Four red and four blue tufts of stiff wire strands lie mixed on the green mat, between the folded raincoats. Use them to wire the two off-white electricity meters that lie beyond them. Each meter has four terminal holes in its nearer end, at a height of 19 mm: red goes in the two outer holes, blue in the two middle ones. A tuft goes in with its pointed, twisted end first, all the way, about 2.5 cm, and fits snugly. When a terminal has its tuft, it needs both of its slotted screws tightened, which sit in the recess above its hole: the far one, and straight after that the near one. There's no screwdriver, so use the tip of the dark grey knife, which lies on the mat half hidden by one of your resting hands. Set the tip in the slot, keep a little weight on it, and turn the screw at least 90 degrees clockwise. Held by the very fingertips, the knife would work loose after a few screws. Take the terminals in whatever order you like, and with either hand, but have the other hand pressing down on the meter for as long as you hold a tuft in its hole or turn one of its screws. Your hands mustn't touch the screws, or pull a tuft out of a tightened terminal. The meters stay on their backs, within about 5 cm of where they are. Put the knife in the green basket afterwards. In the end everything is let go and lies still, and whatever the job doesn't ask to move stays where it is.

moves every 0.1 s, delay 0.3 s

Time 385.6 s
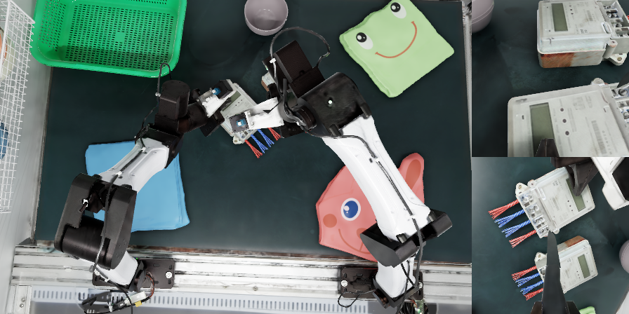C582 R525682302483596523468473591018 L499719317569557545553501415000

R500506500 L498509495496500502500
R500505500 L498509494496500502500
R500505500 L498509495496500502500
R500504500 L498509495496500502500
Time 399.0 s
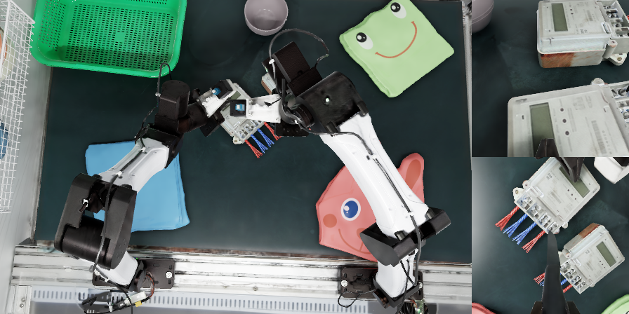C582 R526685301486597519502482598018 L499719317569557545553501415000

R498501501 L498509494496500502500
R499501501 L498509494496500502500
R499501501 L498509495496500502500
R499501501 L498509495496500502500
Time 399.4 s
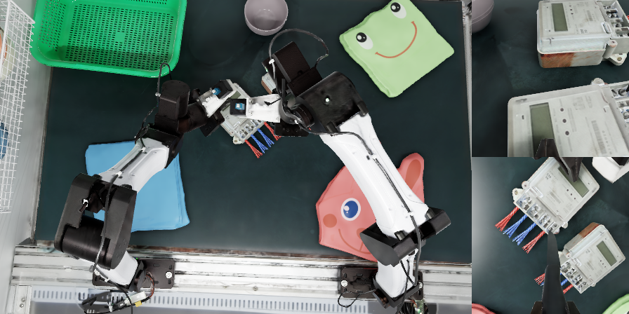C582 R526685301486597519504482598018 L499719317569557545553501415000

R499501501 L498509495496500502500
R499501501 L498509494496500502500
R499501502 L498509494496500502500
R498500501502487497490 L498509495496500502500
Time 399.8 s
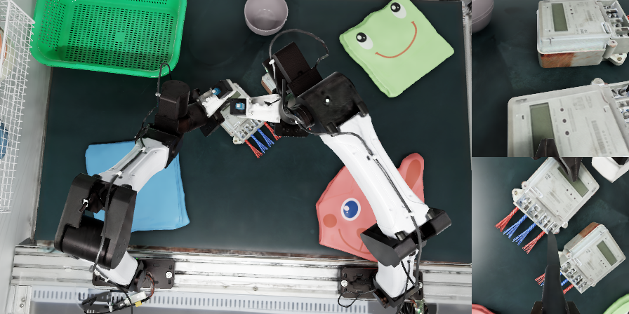C582 R526685301485597519505482598018 L499719317569557545553501415000

R498500500505473495490 L498509495496500502500
R498500499506465493490 L498509495496500502500
R497500499506462492490 L498509494496500502500
R498500500502488498490 L498509495496500502500
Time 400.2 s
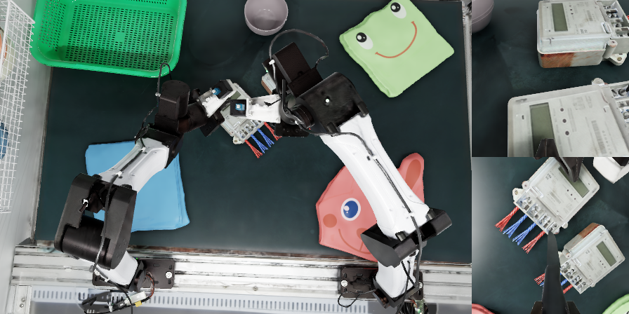C582 R526685301485597519493480598018 L499719317569557545553501415000

R499500501498513503490 L498509494496500502500
R499500502497518505490 L498509494496500502500
R499500502497514504490 L498509494496500502500
R499500501499507502490 L498509495496500502500
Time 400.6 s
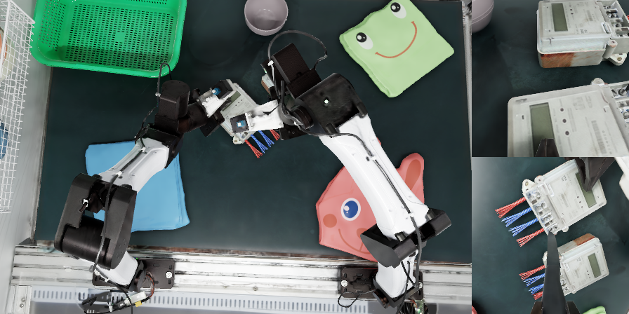C582 R526685301486597519479478595018 L499719317569557545553501415000

R499500501499504502490 L498509495496500502500
L498509495496500502500
L498509495496500502500
L498509495496500502500
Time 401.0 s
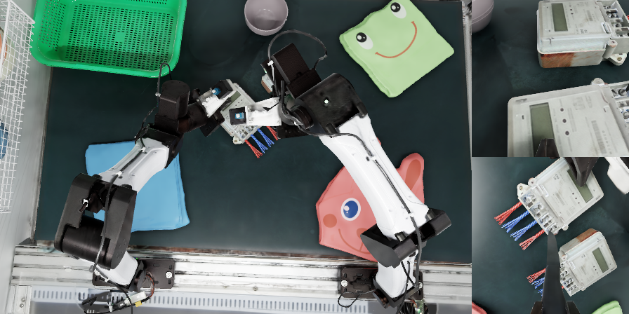C582 R526685301486597519490479597018 L499719317569557545553501415000

L498509494496500502500
L498509494496500502500
L498509495496500502500
L498509495496500502500
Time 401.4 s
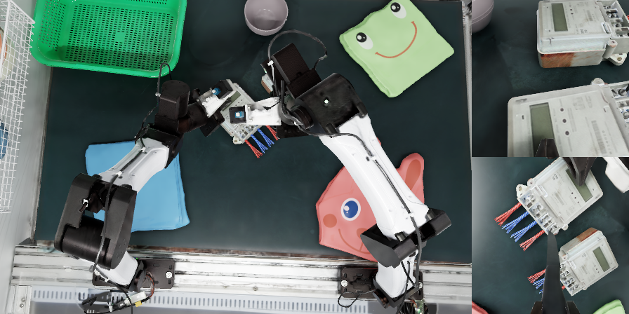C582 R526685301486597519491479597018 L499719317569557545553501415000

L498509495496500502500
L498509494496500502500
R498502500498508502490 L498509494496500502500
R497504500496516504490 L498509495496500502500
R497504502493537508490 L498509495496500502500
R498505504490554511490 L498509495496500502500
R500505505487568514490 L498509495496500502500
R501505506486575516490 L498509495496500502500
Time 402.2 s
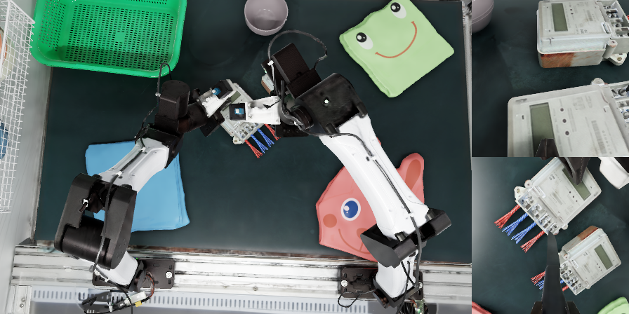C582 R526685301486597519505481598018 L499719317569557545553501415000

R502506505485580517490 L498509494496500502500
R502506505485581517490 L498509494496500502500
R502507504485582517490 L498509494496500502500
R504506503485583516490 L498509495496500502500
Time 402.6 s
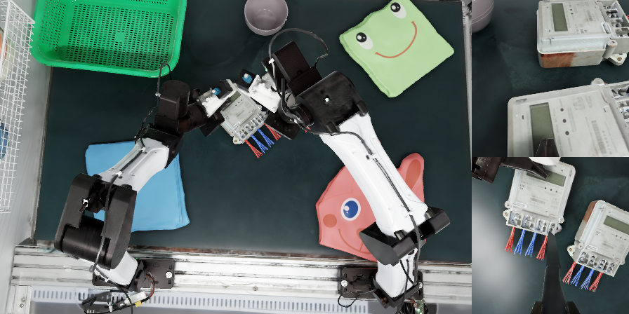C582 R526685302485597518574499567018 L499719317569557545553501415000

R509505500484584515490 L498509495496500502500
R513505497482584514490 L498509495496500502500
R514505495482584513490 L498509494496500502500
R515504493482583512490 L498509494496500502500
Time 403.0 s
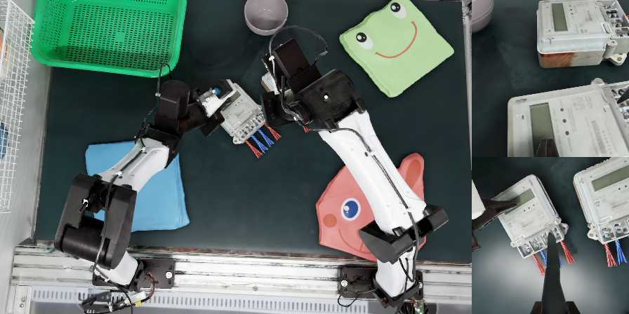C582 R525686304481596518598520495018 L499719317569557545553501415000

R514504490482582511490 L498509494496500502500
R514503489482580510490 L498509495496500502500
R513503490485566507490 L498509494496500502500
R513502490488553504490 L498509495496500502500
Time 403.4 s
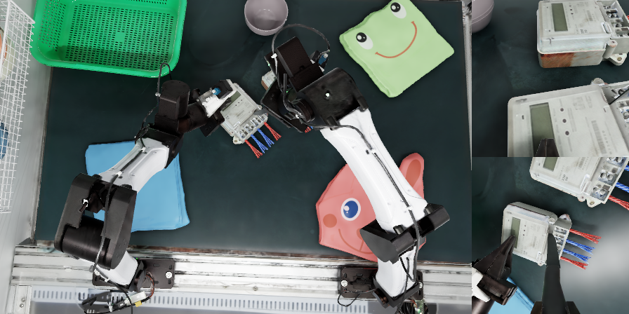C582 R525687304479596518568527432018 L499719317569557545553501415000

R513502491492534500490 L498509495496500502500
R513502493494520497490 L498509495496500502500
R514502493496511495490 L498509494496500502500
R514502494497506494490 L498509494496500502500
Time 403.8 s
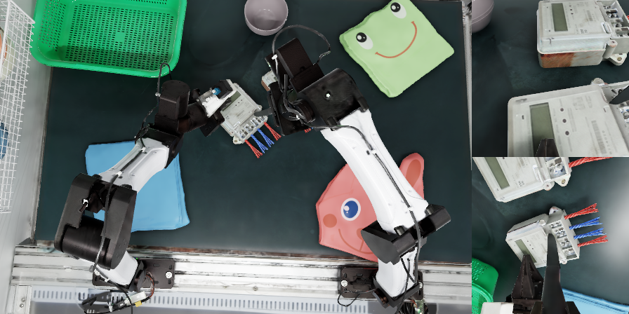C582 R525687303479596517517521404018 L499719317569557545553501415000

R513502494498504494490 L498509494496500502500
R513502494498503494490 L498509495496500502500
R512501495499502494490 L498509495496500502500
R512501495499501494490 L498509495496500502500
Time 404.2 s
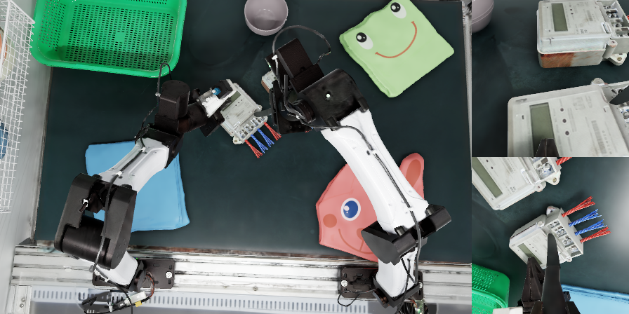C582 R525687303479596517511520403018 L499719317569557545553501415000

R512501495499501494490 L498509494496500502500
R511501495499500494490 L498509495496500502500
R511501495499500494490 L498509495496500502500
R510501495499500495490 L498509494496500502500
